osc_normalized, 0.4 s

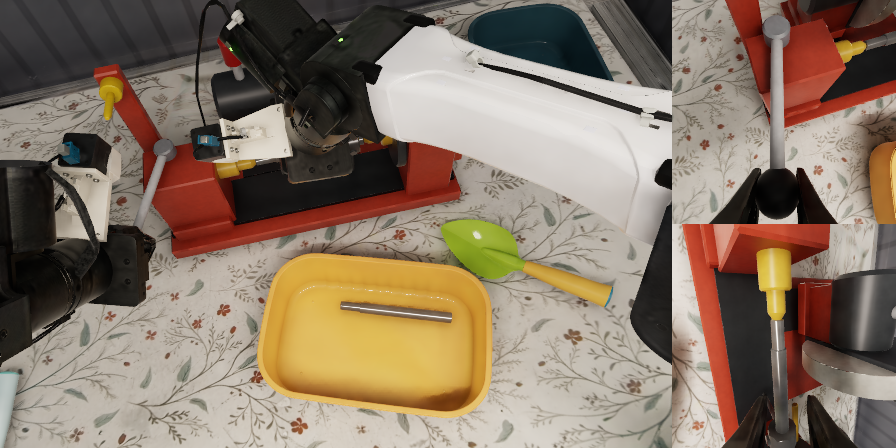R 438 -17 140, 49 17 -85, 87 -6 49, 32. L 353 178 144, 59 -21 -78, -32 -95 1, 28. Camera 61 -12 625, 48 -4 -88, -22 -97 -8

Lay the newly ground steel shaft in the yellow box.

[0.029, 0.011, -0.063, 0.002, -0.005, 0.001, 0.32, 0.000, 0.000, 0.000, 0.000, 0.000, 0.000, 0.54]
